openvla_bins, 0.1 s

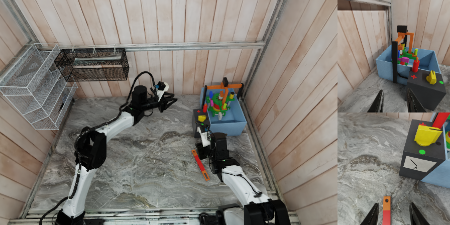R 157 148 887, -24 -19 95, 95 -26 19, 45. L 24 -75 939, 91 -25 32, 40 71 -58, 32. Camera 903, -3 -63 -78

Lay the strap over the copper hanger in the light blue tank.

127 141 132 128 127 126 124 128 128 128 128 128 128 88
